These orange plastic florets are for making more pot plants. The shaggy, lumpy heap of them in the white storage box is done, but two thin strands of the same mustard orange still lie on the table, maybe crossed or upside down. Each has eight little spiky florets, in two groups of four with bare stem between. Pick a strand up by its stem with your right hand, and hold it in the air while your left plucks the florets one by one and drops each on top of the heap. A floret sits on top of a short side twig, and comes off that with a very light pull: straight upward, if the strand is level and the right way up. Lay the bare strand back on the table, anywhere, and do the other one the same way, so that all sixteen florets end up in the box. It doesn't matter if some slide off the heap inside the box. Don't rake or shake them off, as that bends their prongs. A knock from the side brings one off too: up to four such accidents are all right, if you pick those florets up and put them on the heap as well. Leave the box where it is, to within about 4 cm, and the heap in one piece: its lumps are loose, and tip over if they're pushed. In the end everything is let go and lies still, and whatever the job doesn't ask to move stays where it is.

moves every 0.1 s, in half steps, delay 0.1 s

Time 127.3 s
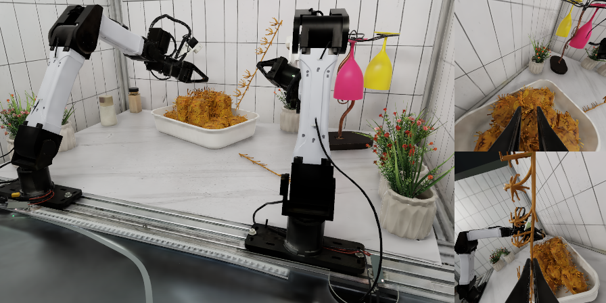C522 R521528498429480567552549570003 L480546539591536520526489404021

L499510484495498505519
L510510459489502505500
L519510437485506505500
L523504419483508506500
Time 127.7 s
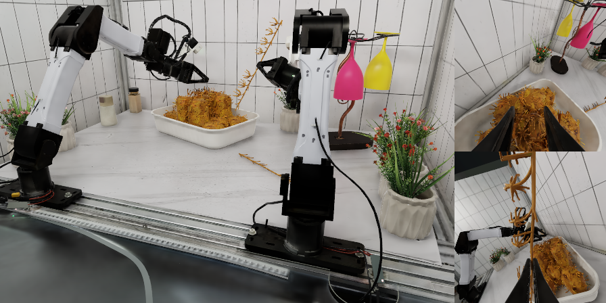C522 R521528498429480567552549570003 L480547538591537520526487404041

L529486408484510503500
L527474406486510503500
L524472411488508501500
L522480411486508503500
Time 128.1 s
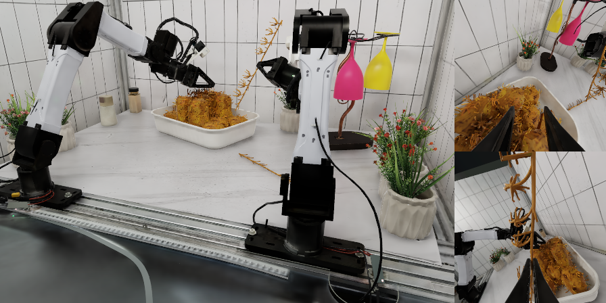C522 R521528498429480567552549570003 L486548528591539512521481404041

L522488411484510503500
L522488411484510503500
L520488412486510503500
L519488410486512503500
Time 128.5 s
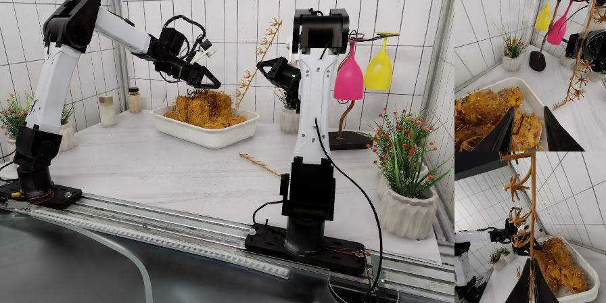C522 R521528498429480567552549570003 L491547516591540504515476404041

L521486407490514502500
L521484407492514502500
L518486406495516503500
L514486415497514503500
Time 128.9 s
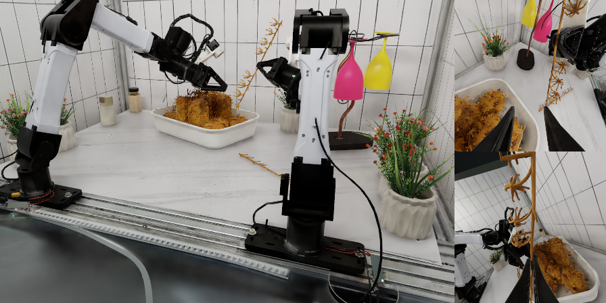C522 R521528498429480567552549570003 L498546501591541494507471404041

L508486433498512502500
L500494455497506503500
L498498474
L502504481497504503500
